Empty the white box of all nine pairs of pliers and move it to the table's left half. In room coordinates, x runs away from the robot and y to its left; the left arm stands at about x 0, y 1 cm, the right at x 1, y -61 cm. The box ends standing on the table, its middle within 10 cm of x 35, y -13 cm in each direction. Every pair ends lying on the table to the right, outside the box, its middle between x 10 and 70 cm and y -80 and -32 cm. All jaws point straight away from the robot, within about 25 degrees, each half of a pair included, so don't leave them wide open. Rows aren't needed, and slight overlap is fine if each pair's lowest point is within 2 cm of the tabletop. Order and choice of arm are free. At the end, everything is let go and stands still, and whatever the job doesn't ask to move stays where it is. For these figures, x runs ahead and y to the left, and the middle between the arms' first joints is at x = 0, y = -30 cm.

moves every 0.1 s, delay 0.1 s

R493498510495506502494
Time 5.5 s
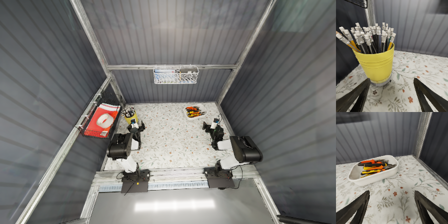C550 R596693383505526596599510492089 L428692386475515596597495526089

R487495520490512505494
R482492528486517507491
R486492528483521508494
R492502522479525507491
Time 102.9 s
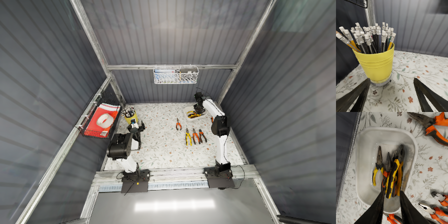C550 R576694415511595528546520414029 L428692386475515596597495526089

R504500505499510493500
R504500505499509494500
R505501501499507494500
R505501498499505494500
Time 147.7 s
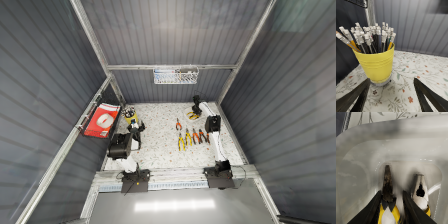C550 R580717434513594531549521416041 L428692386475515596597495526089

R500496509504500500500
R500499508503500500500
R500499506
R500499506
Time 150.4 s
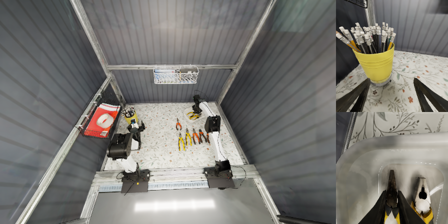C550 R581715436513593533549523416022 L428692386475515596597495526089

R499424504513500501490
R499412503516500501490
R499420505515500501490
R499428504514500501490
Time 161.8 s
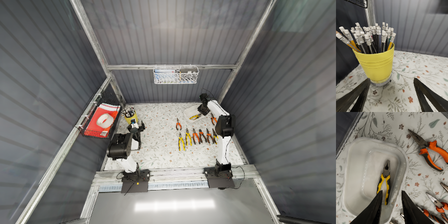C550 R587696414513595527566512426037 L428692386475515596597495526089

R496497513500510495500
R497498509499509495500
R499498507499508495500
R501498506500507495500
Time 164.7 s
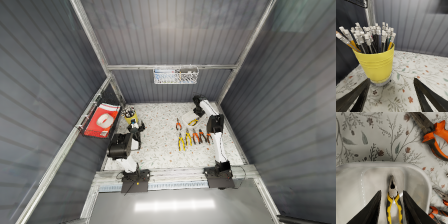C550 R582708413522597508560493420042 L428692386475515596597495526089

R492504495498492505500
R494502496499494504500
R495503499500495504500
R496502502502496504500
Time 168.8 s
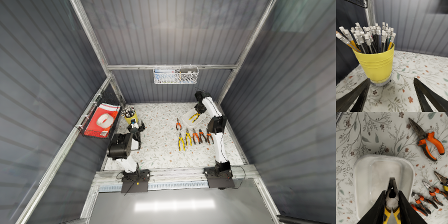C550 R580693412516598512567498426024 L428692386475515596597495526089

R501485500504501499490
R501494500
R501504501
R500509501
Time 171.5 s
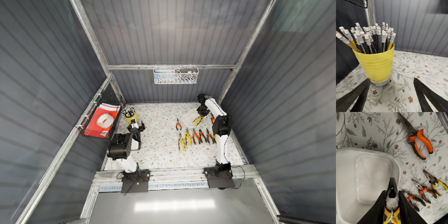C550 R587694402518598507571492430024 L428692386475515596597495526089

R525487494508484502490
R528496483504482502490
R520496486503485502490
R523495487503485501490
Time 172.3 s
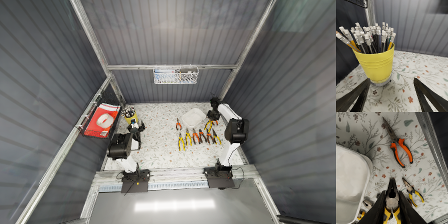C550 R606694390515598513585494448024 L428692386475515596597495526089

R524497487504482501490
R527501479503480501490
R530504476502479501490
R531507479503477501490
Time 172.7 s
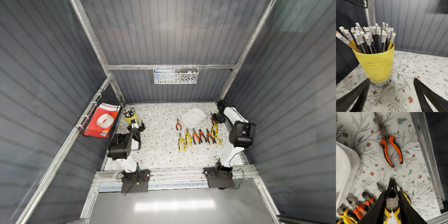C550 R615695383512598515591495459024 L428692386475515596597495526089

R523508485503478501490
R519515488503476501490
R517521490503475500490
R512518493504478501490
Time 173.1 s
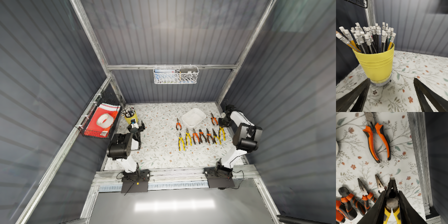C550 R625700375510598514596494474024 L428692386475515596597495526089

R508521497504480500490
R504520503505482500490
R501522505505483501490
R501522504504486501490
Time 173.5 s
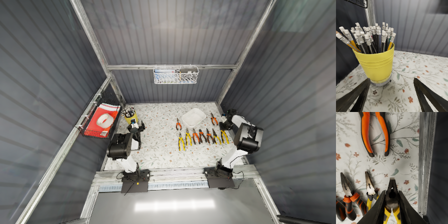C550 R628707372509598515599493490024 L428692386475515596597495526089

R502518503503489502490
R500519503502492502490
R498519502502494503490
R497519502502496503490
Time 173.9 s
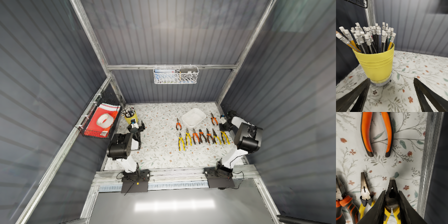C550 R629711373508598518600492499024 L428692386475515596597495526089

R497518501501497503490
R497517501501498503490
R498517501501498503490
R497517500501498503490
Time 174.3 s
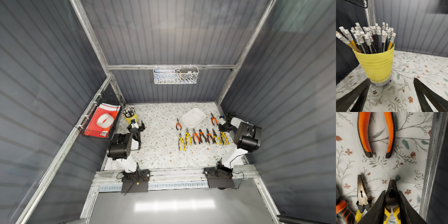C550 R629714373508598519600492500024 L428692386475515596597495526089

R497514499500498503490
R497511499500498503490
R497509499501498503490
R497508499501498503490
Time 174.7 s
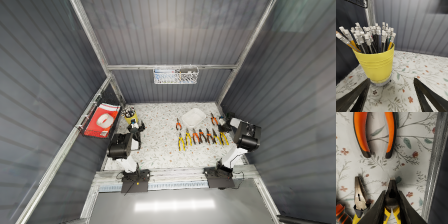C550 R629716373508598519600492500024 L428692386475515596597495526089

R497508499500498503490
R497508499500498503490
R497507499500498503490
R497505499
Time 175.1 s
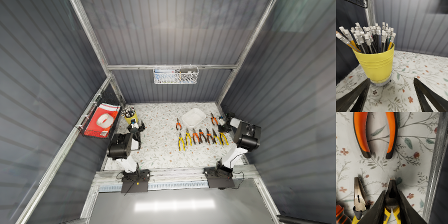C550 R629717373507598519600493500024 L428692386475515596597495526089

R498502499
hold
hold
R499501500500500500516
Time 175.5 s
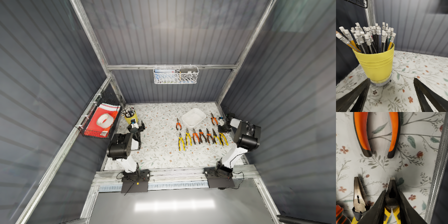C550 R629718373505598519600494501024 L428692386475515596597495526089

R499501500500500500516
R500500500500500500515
hold
R499501497
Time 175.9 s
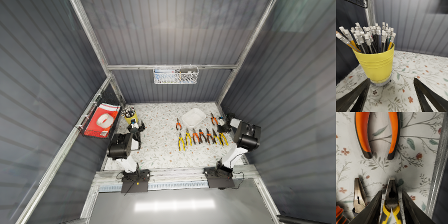C550 R629718374505598520600494502039 L428692386475515596597495526089

R499501497
R499501498
R498478498
R497454498
R496437501500508502500
R496427503502515504500
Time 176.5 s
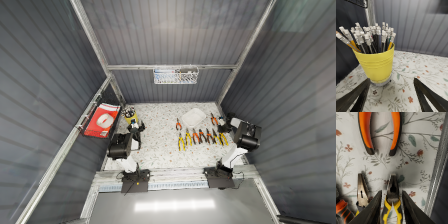C550 R628714373504598518600495501039 L428692386475515596597495526089

R488437502500522507500
R477453497497525511500
R463470498496526513500
R455479501496527513500
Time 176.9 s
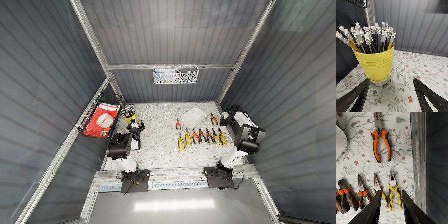C550 R626695377504598521599500484039 L428692386475515596597495526089

R464485502497522509500
R465487506499522508495
R466490509500523507495
R467492510500522506500
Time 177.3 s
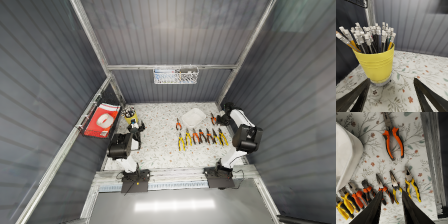C550 R614693378498598517594508466037 L428692386475515596597495526089

R462493513500522507500
R462494515500523507500
R465496514499522507500
R463497514499522507500
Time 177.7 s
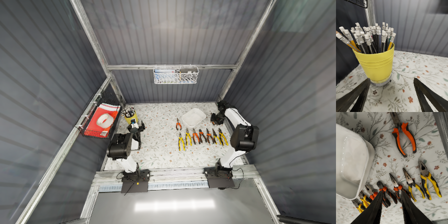C550 R602691381495598518586514451035 L428692386475515596597495526089

R465497513499522507500
R467497513499522506500
R477497510499517504500
R482498509499515503500
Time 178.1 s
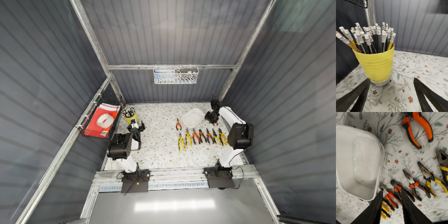C550 R590691385491598519576519437035 L428692386475515596597495526089

R485498508499514503500
R484497508500512503500
R485497507500511502500
R487497506500509502500
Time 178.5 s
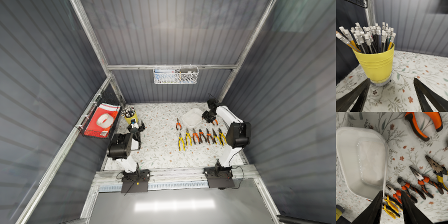C550 R585691387490598519568521429035 L428692386475515596597495526089

R489497507500508501500
R490498507500507501500
R490498507500507501500
R491498506500507501500
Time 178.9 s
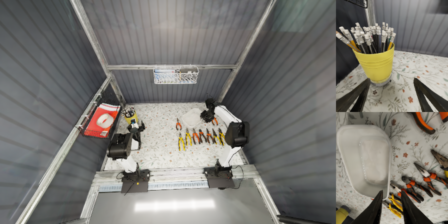C550 R581691388488597519563522426035 L428692386475515596597495526089

R493497506500506500500
R495497505500504500500
R497497504
R499498503
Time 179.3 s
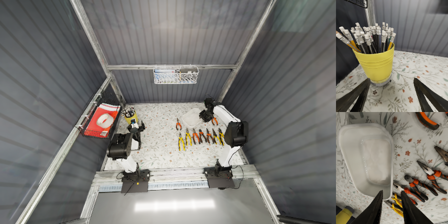C550 R579691389488597520560523423035 L428692386475515596597495526089

R499498502
R499498502
R499499502
hold
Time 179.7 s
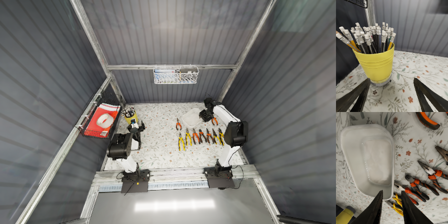C550 R579690390488597520559523423035 L428692386475515596597495526089

hold
R502500500
R502500500
hold
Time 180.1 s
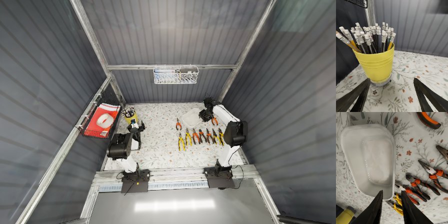C550 R578690390488597520559523422035 L428692386475515596597495526089

hold
hold
hold
hold
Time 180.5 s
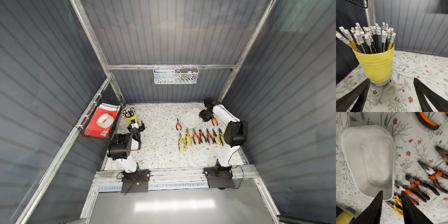C550 R579690390489597520559523422035 L428692386475515596597495526089

R500514504
R499526508500498500500
R499534509
R500533508500497500500
R499527508501497500500
R499520508503497500500
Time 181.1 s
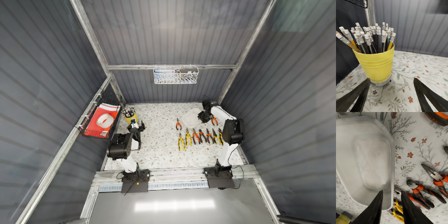C550 R579699391489598517559520422035 L428692386475515596597495526089

R499518507503498500500
R499518505
R499517504
R499515504
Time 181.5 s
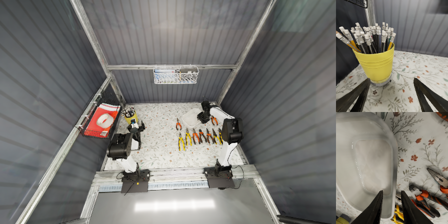C550 R578703393489598519559522423035 L428692386475515596597495526089

R499515503
R499515502
R499514501
R499512500
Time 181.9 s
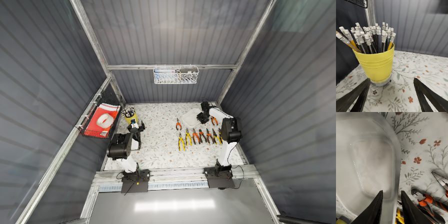C550 R578706395489597520559523423035 L428692386475515596597495526089

R499508499
R499507498
R500506498
R500506498
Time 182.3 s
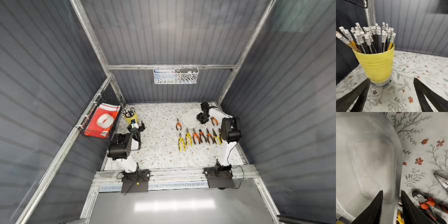C550 R578707395489597520559523423035 L428692386475515596597495526089

R500504498
R500503499
hold
hold
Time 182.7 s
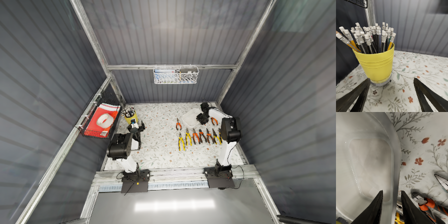C550 R578709394489597520560522423035 L428692386475515596597495526089

hold
hold
hold
R500500500499500500465
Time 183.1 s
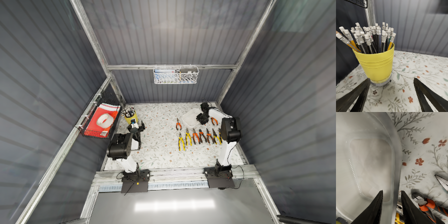C550 R578709394489597520561523424035 L428692386475515596597495526089

R500500500499500500465
R500500500499500500485
R500499500500500501494
R500499500500500501494
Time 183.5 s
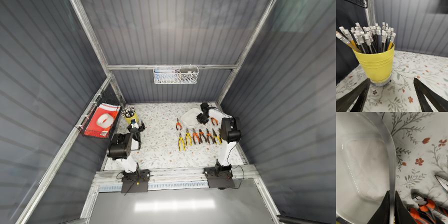C550 R578709394489597520561522424007 L428692386475515596597495526089

R500499500500500501494
R500484500
R500470500
R498448502
R495430504
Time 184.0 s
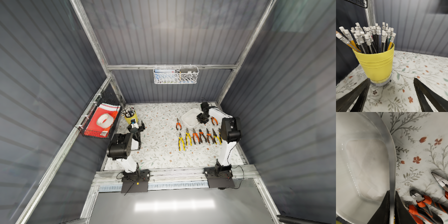C550 R578706394489598517561520423007 L428692386475515596597495526089

R496443501
R496463495
R498483489
R498488490
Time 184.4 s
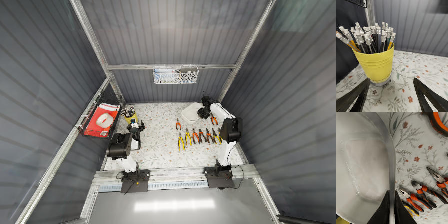C550 R578694396489598519561522424007 L428692386475515596597495526089

R498486496
R497486499503501501494
R497486500504501501494
R498487501503501501494
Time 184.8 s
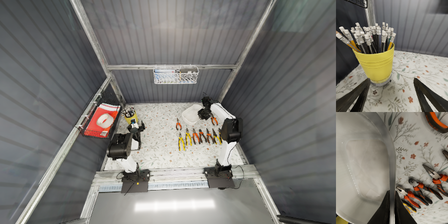C550 R578693394489598517562520424007 L428692386475515596597495526089

R499492501
R500498501
hold
hold
